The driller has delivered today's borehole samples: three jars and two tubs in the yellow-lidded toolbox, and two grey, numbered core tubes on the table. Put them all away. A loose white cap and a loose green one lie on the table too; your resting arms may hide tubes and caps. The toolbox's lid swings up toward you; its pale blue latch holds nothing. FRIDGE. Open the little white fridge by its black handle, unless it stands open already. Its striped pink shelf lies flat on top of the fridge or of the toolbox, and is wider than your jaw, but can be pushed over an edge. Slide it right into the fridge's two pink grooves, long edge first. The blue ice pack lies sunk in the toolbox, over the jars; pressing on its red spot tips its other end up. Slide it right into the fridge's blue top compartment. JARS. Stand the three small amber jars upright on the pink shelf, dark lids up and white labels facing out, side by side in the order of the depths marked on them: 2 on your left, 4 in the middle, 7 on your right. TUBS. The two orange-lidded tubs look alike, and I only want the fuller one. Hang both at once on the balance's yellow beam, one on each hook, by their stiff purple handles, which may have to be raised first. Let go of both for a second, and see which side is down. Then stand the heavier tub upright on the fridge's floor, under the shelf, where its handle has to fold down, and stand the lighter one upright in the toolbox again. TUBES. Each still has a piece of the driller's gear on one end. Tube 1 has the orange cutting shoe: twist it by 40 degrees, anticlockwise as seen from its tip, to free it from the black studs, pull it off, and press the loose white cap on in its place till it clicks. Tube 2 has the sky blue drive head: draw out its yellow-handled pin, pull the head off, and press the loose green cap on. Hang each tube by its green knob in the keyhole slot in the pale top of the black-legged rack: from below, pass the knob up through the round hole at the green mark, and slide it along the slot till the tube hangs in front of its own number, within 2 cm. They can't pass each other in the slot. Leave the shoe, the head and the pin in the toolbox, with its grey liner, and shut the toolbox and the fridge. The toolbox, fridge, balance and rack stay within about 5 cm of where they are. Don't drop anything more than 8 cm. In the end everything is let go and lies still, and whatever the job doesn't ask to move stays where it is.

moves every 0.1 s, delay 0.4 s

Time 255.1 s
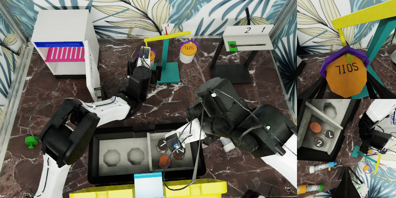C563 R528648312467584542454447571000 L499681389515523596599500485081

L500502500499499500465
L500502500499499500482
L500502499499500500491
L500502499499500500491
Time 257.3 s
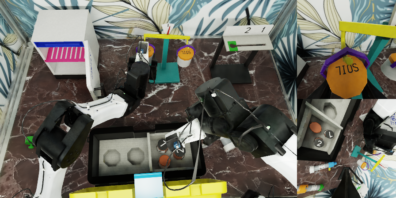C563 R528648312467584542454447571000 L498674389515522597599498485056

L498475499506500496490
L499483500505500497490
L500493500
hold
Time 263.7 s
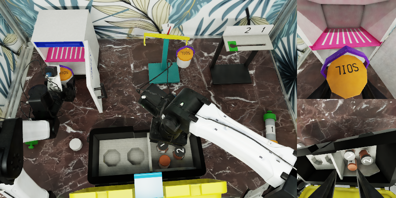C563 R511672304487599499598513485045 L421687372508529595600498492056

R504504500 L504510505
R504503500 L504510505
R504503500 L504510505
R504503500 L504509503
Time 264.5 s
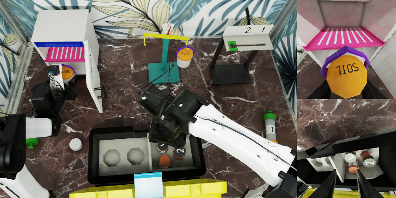C563 R511675304486599499597514482045 L422689374509530595600498492056

hold
L500502499
L500503499
L500503499
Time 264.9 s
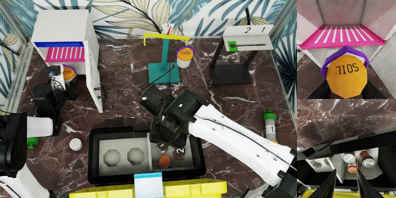C563 R511675304487599498597513481045 L423690375509530595600497492056

R500505502499500498500 L501503504500501500490
R501510502498500497500 L501502510
R501514503497500495500 L502501516502501500490
R502516503496501495500 L501498518
R501511502497500496500 L502497518503501500490
R501505501 L501496518503501500490
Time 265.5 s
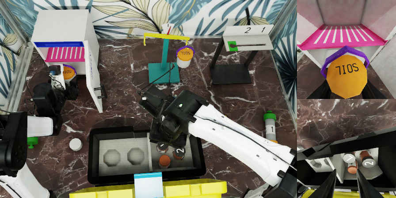C563 R511676304487599498597512481045 L422691375509531595600497492056

R500505500499500498500 L501497520503500500490
R500508500498500498500 L501498522503500500490
R500512500497499496500 L501499523504501500490
R500515500496500496500 L501499523504501500490
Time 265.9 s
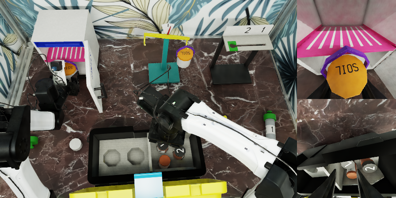C563 R512680305492600495598507480045 L422691381509530595600498491056

R500515500496500496500 L501498522504501500490
R501513500497500496500 L500497520504500501490
R500509500498499497500 L501498515503500501490
R500506500 L501498513
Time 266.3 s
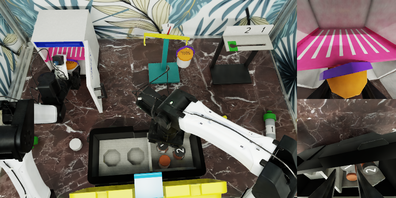C563 R512683305494600493598504480045 L423692388509527596600498491056

R500503500 L501499511
L500499511502501500490
L500500510
L500500506
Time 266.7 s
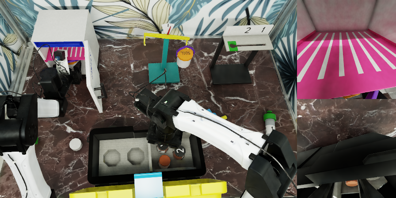C563 R512686304498599490598500480045 L423692395510524596600498491056

L500503504
L500505503
L500506503
L499506501
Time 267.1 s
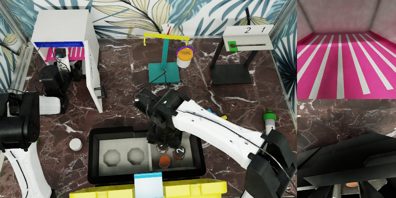C563 R512687305498599489598500480045 L423692398510523597600499490056

L500506499
L500506499
L500506499
L500506499
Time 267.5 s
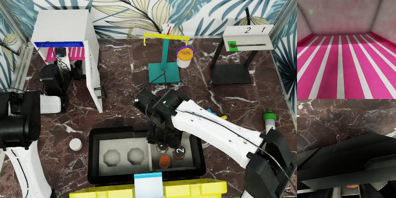C563 R512687305499599489598499480045 L423692399510522597600499490056

L500506499
L500506499
L500506499
L500506498
L500506498
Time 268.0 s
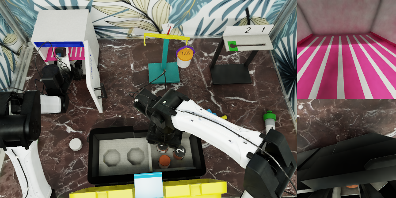C563 R512687305499599489598499480045 L423692399510521597600499490056

L500506498
L500506498
L500506498
R500500500500500500482 L500505499498500500520
R500500500500500500482 L500505498498500500520
R500500500500500500491 L500504499498500500515
R500500500499500500493
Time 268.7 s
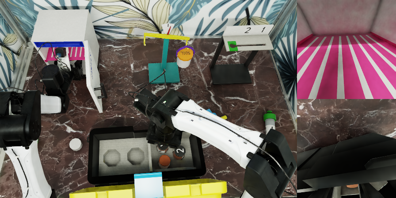C563 R512687305498599489598499480045 L423692399510521597600499490056

R500500500500500500493 L500498499
R500500499500500500493 L500498500
L500498499
L500498499
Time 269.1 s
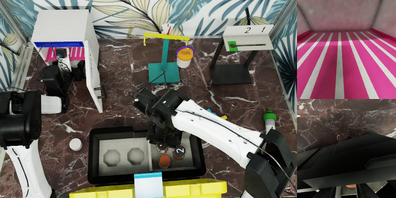C563 R512687305499599489598499480036 L423694399510523597600499490075

R502490498502501503490 L499498487498499500500
R502480497505500506490 L497498474497499500500
R504466494508500510490 L495498463495498500500
R505454491511499513490 L495495461496498499500
R504460492510500512490 L495493472498498499500
R504462492510500511490 L494488473500498500500
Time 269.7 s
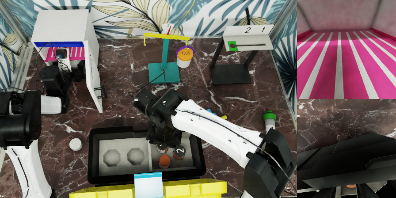C563 R512687305498599489598499480036 L423694397510524597600499490075

R505464491509499511490 L493485471501499500500
R504466491509499510490 L492484471501499501500
R494464495510498511490 L495475471505501503500
R483465499510497510490 L499468470509504505500
